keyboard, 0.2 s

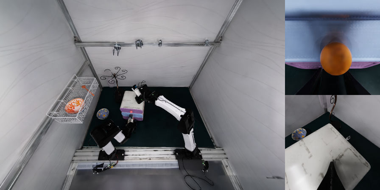R -51 663 517, -53 68 51, 69 0 72, 0. L -98 860 395, 10 44 89, 99 2 -12, 47. Camera 903, 0 77 64, 100 0 0

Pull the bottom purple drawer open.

L> f1 x13
